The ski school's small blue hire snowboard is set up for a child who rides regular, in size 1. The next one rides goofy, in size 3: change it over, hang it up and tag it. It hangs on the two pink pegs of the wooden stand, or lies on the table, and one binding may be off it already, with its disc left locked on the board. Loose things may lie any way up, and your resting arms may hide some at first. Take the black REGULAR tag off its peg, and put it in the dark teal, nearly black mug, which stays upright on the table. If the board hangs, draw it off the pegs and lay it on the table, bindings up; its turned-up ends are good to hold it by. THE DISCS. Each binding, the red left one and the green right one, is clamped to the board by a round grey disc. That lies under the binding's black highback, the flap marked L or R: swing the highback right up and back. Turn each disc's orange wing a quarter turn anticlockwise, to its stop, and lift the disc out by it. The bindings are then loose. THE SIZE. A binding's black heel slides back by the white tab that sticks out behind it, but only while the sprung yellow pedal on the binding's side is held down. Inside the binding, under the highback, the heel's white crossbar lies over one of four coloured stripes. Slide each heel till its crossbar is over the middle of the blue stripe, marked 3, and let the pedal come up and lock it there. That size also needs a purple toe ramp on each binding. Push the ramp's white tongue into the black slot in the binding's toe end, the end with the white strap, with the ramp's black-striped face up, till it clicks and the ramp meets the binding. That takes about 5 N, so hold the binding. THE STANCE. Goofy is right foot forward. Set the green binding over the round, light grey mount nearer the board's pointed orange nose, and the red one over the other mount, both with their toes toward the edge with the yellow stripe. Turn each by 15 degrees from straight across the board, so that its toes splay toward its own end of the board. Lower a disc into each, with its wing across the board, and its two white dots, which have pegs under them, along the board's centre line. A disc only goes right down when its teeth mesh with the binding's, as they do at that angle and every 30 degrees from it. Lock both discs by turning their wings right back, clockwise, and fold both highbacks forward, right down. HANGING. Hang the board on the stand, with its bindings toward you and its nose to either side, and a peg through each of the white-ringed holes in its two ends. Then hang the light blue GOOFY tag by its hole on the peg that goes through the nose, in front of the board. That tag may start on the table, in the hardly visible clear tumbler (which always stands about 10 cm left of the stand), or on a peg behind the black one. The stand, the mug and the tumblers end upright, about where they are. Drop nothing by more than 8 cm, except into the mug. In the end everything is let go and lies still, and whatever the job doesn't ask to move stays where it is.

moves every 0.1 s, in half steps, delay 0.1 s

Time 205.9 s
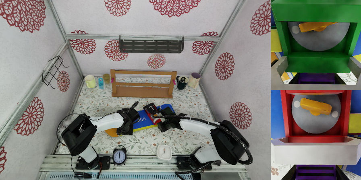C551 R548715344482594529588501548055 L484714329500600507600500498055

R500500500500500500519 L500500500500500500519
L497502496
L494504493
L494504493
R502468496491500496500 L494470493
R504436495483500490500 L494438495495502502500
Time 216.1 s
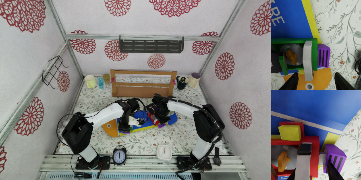C551 R545711350499600500550500413042 L483700334500600501496501400063

R503514499
R503514499
R503514499
R503514499
R501514498
R501514498
R503514499
R503514499
R503514499
R501514498
R501514498
R501514498
R503514499
R503514499
R503492499
R504470497
R503472499
R500472500
R499474502
R499476502
R499476502500500500540
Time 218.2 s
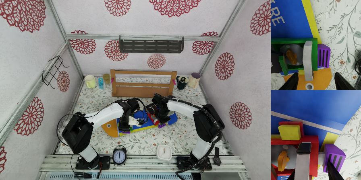C551 R545711350500600499550499413042 L483700334500600501496501400063

R498476504500500500540
R498478504502500501526
R500486500500500500505
R502492496
R500492500
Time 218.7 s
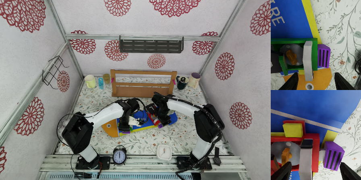C551 R545708350500600499550499413085 L483700334500600501496501400063

R499494502
R498494504
R500496500
R502498496
R503500495
R506502492
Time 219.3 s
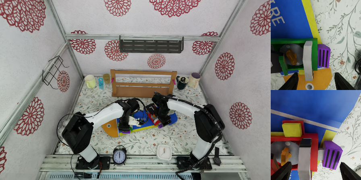C551 R545708350500600499550499413085 L483700334500600501496501400063

R507516490
R506526492
R503532495
R501526498
R500526500
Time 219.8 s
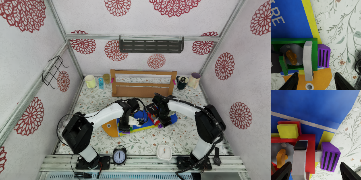C551 R546709349500600499550499413085 L483700334500600501496501400063

R501528498
R502526496
R503524495
R502520496
R503520495
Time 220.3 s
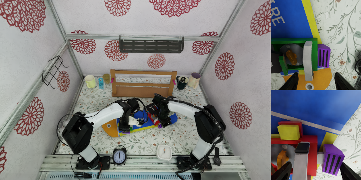C551 R545710349499600500550501413085 L483700334500600501496501400063

R505520494
R505518494
R500514500499500497477
R494508508501500498477
R494502513500500500486
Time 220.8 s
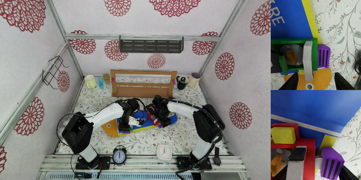C551 R546713348500600499550499413069 L483700334500600501496501400063

R494498513502500501479
R493494514504500502479
R491494514504500502488
R494494508502500501492
R494494508502500501492
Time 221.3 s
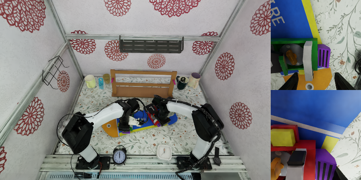C551 R546714349500600499550499413051 L483700334500600501496501400063

R494494508502500501492
R496494509
R496494509
R497496507
R495496506
R496498505
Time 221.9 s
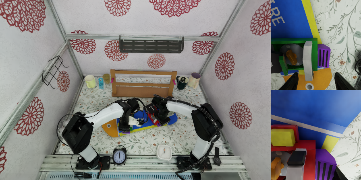C551 R546713349501600498550498413051 L483700334500600501496501400063

R498498504
R497498505
R498498504
R498498504
R498498504
R498498504
R496498503
R496498503
R498498504
R498498504
R498498504502500501514 L499490506500484500506
R496498503502500501514 L501482512500468500506
R498498504502500501510 L500474518500454500507
R504500495 L494474517496444503500
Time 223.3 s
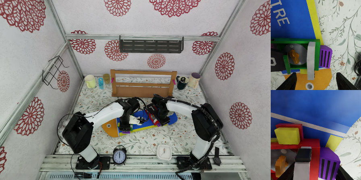C551 R545713350500600500550500413063 L485699336501600502502502400069

R505500494 L489480515494440504507
R503500495 L488484512494438504505
R503476493 L487488509494438504506
R505452494 L489490510494436504500
R504428495 L490492513494436504505
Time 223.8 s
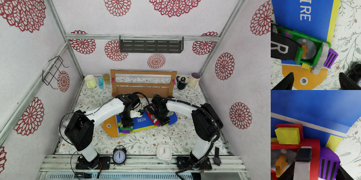C551 R545712350500600500550500413063 L486695340501600502535502406079

R504412495 L490494513496436505500
R502426496498484499511 L489496515496436505505
R507450490494470495511 L489496515496436503500
R510480487489456490509 L490498517496436503505
R510496489489446490500 L490500515496436503500
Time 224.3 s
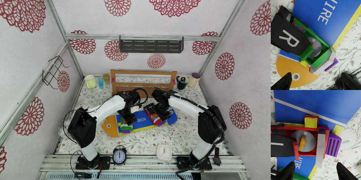C551 R542698354496600505556506417074 L486693344500600502566501425086

R507504494489442490500 L490502515496436503500
R505512498489440490500 L490504515496436503500
R504514502489438490505 L490506517496436503500
R504512502491438491505 L491510518496436505500
R505512504493438492506 L491514518497436505505
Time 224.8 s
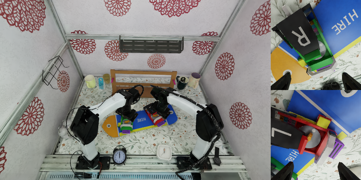C551 R540697357497600504580505440079 L486694348500600501588500453089

R505510504493438492500 L491516518498436504505
R504512506493438492500 L491520518498436504500
R501512507491438491500 L493520523501436503500
R502512505491438491500 L495516520502452501500
R504512506491438491500 L496508514502470501500
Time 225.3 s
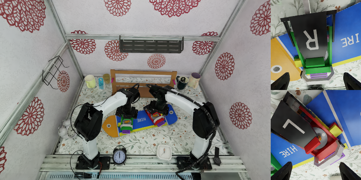C551 R538697360497600504596504472083 L486698351499600498599501486093

R505512504493438492506 L494502508502482501500
R504512506493438492506 L493500506502490501500
R502514505493438492506 L493500506502492501500
R501514507492438494500 L493500506501494503500
R502514505490442493500 L494500504
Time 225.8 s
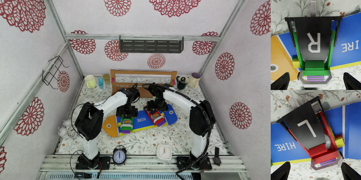C551 R536697364497600504600502508090 L486698352499600499600501495093

R502514505490444493500 L495500502
R504514500490454493500 L495500502
R505514498490456493500 L496500500
R504514500490454493500 L496502500
R504514500492460494500
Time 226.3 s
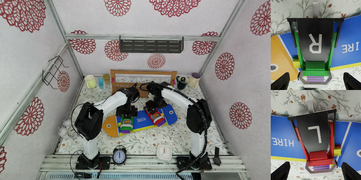C551 R535697367498600504593501537091 L486698352499600499600501497093

R507516494491472496500
R510516489491484496500
R510514489489492495500
R508514488489494495500
R508514488491496496500
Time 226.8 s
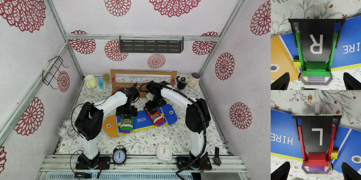C551 R534697368498600504587500549091 L485698353498600500600502497093

R507514490490498498500
R506510492494500499500
R503508493
R501504494
R498504495
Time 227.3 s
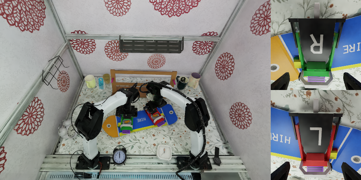C551 R535698367500600501587499550091 L485698352498600499600502497093

R498504495
R498504495
R500502496
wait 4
R504522500492500512500 L495524502501500483500
R509544500487502523500 L490544502502500468500
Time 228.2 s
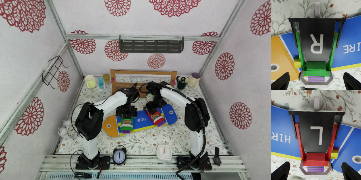C551 R536699366500600499587501550091 L485699352498600499600502497093

R510542502488502521500 L492540503502500468500
R501534512493500523500 L509522513508502464500
R486528516496496527500 L528510524514506460500
R486534511497496521500 L527512517513506468500
R487536509499496515500 L520514514510504478500
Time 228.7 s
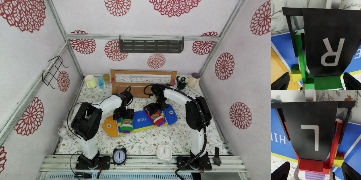C551 R538706365489599490587514547091 L481709351510599495599490500093

R490528511502498510500 L521508517510504483500
R490520511504498506500 L518506513509504486500
R492510512504498506500 L515502510507502490500
R495508511 L510500507506502492500
R497506507 L509498504503502493500
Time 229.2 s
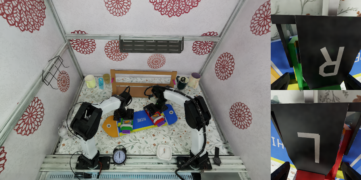C551 R537710365485598490586518547091 L482711352515599498599485498093

R498506508 L508500502503502493500
R496506505 L513498502503502493500
R492504503 L517498501503502493500
R491506500502500496500 L517498501504502497500
R490506498503500493500 L519500502503502504500
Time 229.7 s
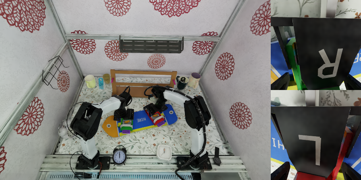C551 R537711366484598490586519548091 L483712353516599499599484498093

R491508500508500488500 L517502501503500508500
R493508501510500485500 L514502502502500514500
R496510503514502480500 L507504503502498519500
R500512504514504476500 L505504504502498523500
R500512504514504476500 L505504504503498521500
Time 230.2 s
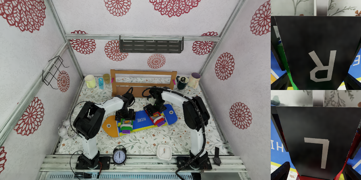C551 R536712365491599493586512550091 L485713352509600499600491497093

R501510507515504478500 L505504504503498521500
R501506507511504485500 L505500504503498512500
R501504507507504490500 L505498504503498508500
R503502508504504495500 L503496504
R503502508 L500494504502498501500
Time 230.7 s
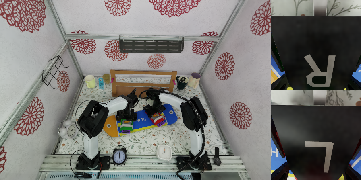C551 R536713365499600498587502550091 L485714352500600499600500497093

R503500508 L501496503
R503500508 L501496503
R502500505503502499469 L502496501502500501467
R502500505503502499469 L502496501502500501467
R502500505503502499475 L504496502501500498471
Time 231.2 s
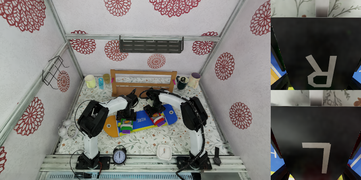C551 R536713365500600498587501549086 L484714352499600500600501497090

R500500504503502499475 L502496501501498498471
R500500504502502501475 L502496501501498498471
R500500504 L504496502
R500500504 L504496502
R498500504 L502496501
R498500504 L502496501
R498500504 L502496501
R498500504 L502496501
L502496501
R498500504 L502496501
L502496501
L504496502
L502496501
L502496501
L502496501
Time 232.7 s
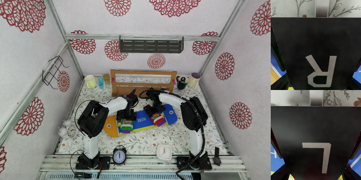C551 R536713365500600498587501549086 L484714352499600500600501498090

R500470504 L503468504503502499490
R500442504504500500490 L502438505504502500490
R503414517519502502490 L503418521519504502490
R505394527533504505490 L504404537534506503490
R512386535547508504490 L506404552547508503490
R517388539554510503490 L511410561555510502490
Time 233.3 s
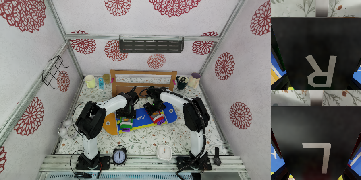C551 R536707368498600505588499547086 L484706355497600506600503497090

R518400542556510502490 L512420568556512502490
R513410546558508503490 L512426572560512504490
R514412551560510504490 L511426578562512505490
R512408554563508503490 L509424579564512504490
R513404557565510502490 L509420584567512503490
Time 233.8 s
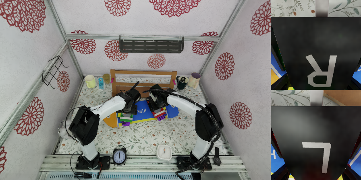C551 R538695373495594533591491540086 L485696363494594533599508493090

R511400561568510501490 L510416587569512504490
R514398564570512502490 L511412589571512505490
R515394567572512503490 L513406590573510504490
R514388569573514506490 L514402591576510503490
R514384569575514505490 L514396593578508504490
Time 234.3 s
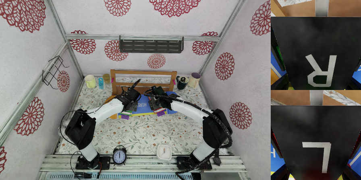C551 R538689379495581559593483532086 L485689373495581558598515488090

R513378570579514506490 L514390593579508502490
R512372572581514507490 L514382593581508503490
R510368571581514507490 L511376594581508501490
R508360572582514508490 L511370594584508500490
R509366575578514508490 L511372594579508497490
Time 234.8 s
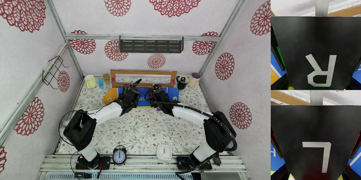C551 R540684386497560580595477521086 L486683385497560580596524486090

R509372575569514508490 L512384587571506496490
R509386570560512509490 L512398581561502493490
R509402560549510508490 L513418566550502493490
R509416551539508505490 L512434554540500490490
R507420545535508506490 L510438549534500489490
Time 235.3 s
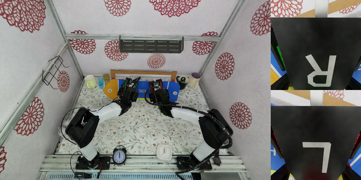C551 R540678395499540592596475512086 L487675396499540592595530488090

R506422543531506506490 L509442546531500490490
R506422543529506505490 L512442545529500490490
R508418544528506507490 L512438545529500490490
R507412545530506507490 L510434549530498488490
R505410546530504507490 L508430548530498488490
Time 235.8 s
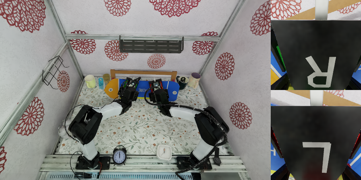C551 R540680398500539592596474511086 L487677399500539592594531487090

R503408541530504507490 L507428541530498488490
R501406536528504507490 L505426536530498488490
R502406532528504507490 L505426531528498487490
R503406530528504507490 L505428531528498487490
R503408530528504507490 L508428530528498487490
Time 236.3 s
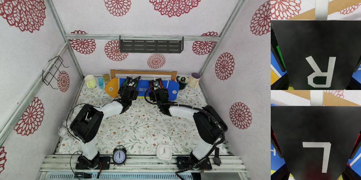C551 R540680400500538593596474511086 L487677401500538592594531487090

R503408530528504507490 L506428529528498487490
R503414526526504506490 L507432528527498489490
R502430519523504508490 L508446520523498489490
R503450508516504508490 L507462512518498491490
R503466504511504505490 L507476508512500493490
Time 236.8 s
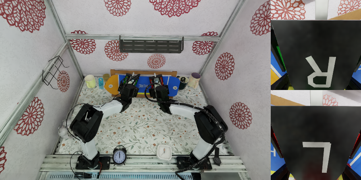C551 R541673404500531595596473508086 L487671404500531595595530490090

R502474501508502506490 L506484505510500494490
R500478500506502505490 L505488503507500494490
R499482497505500504490 L503494499
R497486496 L501498498
R496490498
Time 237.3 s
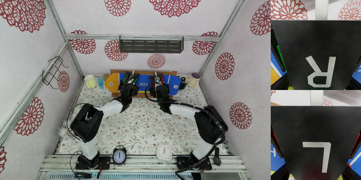C551 R541670404502527596596474506086 L488668405500526597596528492090

R495498497 L499506497
R495504497 L498506499
R495506497 L497506496
R495506497 L499508497
R495506497 L499508497
R495506497 L496506498
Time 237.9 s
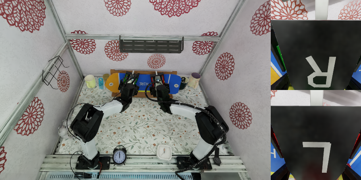C551 R542668404502525597597475505086 L488668405501525597596527492090

R495506497 L498506499
R495506497 L499506497
R495506497 L499506497
R496506498 L499506497
R496506498 L498504499
R496504498
R498504499
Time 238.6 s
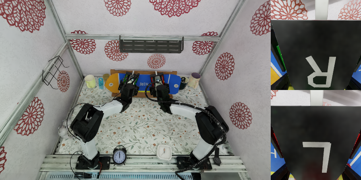C551 R541668404501526597597475506086 L488668405500525597596528492090

hold
R499508506 L500508509
R498510513 L500512518
R498512514 L502512519
R498512514 L502508519
R497510516 L502494519
R495508515 L500490518
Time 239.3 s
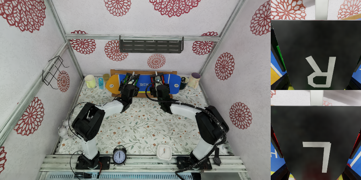C551 R542669404501527596597475506086 L488671406501527596596528491090

R493506514 L499490515
R493506514 L499490515
R493508514 L499490515
R495508511 L500488513
R498506508 L504488511
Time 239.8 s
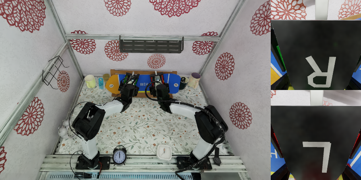C551 R541669406500527596597475506086 L488672407500528596596528492090

R499504506 L504486511
R499502506 L504486511
R498504508 L504490511
R498506508 L504494511
R498508508 L504496511
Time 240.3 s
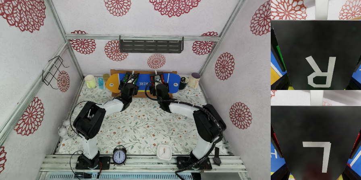C551 R541670407501526597597476506086 L488671409500527596596528492090

R498508508 L504496511
R500506509 L504494511
R498506510 L503496512
R498504510 L502496514
R497502512 L501494516
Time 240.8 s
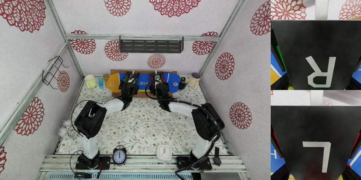C551 R541671409501526596597476506086 L488672410500527596596528492090

R499502506 L499494515
L498494513
L499494511
L500494509
L500494509
L500496509
L500496509
L501496507
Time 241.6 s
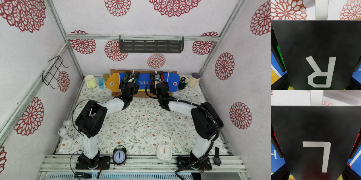C551 R541671411501526596597476506086 L488672411499527596596528493090

L499496506
L500496504
L500498504
L501498503
L500498504
L501498503
hold
L501498503
L501498503
L500498504
L501498503
R501498489498498499490 L501496489499498497490
R500496478496496498490 L499496479497496496490
R500496478496496498490 L498496477497496496490
R499496469496496498490 L497494470
R500494462496496498490 L497494463
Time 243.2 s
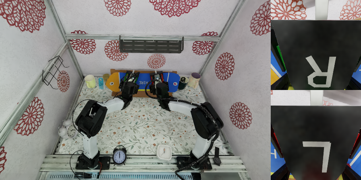C551 R541671411501526597597475506086 L488671411500527596596528492090

R500492458496496498490 L498492457
R500492462 L497492459
R498496472496498500490 L494492471498498499490
R497498479497500501490 L492492480500500500490
R492498483499500502490 L489492486501500503490
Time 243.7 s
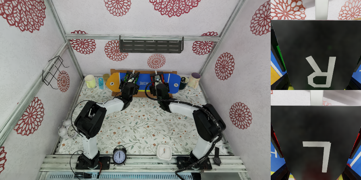C551 R542670408502526596596474505086 L489671410501527596596527491090

R492498485 L491492487
R493498488 L491490487
R491500487 L489490486
R491500487 L489492486
R491500487 L489492486
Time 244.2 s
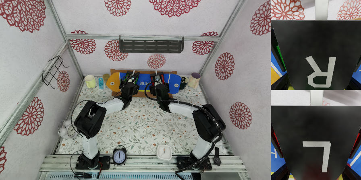C551 R542670407504526596596474503086 L489671410503527596596527490090

R491500487 L489492486
R491500487 L489492486
R490498489 L489492486
R493496492 L491490487
R495496496 L494492490
L495492496
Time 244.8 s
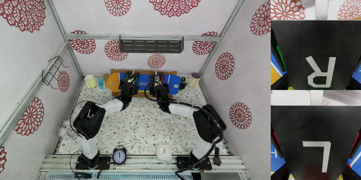C551 R541670406504526596597474503086 L488671409502527596596528490090

L497498496
R502504501
R502504501
hold
hold
